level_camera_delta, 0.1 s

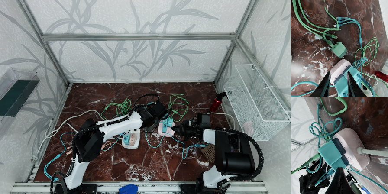R 153 820 442, -79 46 40, 18 80 -58, 1. L 35 792 474, 13 85 51, 63 -46 62, 34. Camera 889, -1 77 64, 100 1 0

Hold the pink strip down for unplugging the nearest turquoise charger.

R500500500500500500502 L515447500524513507499
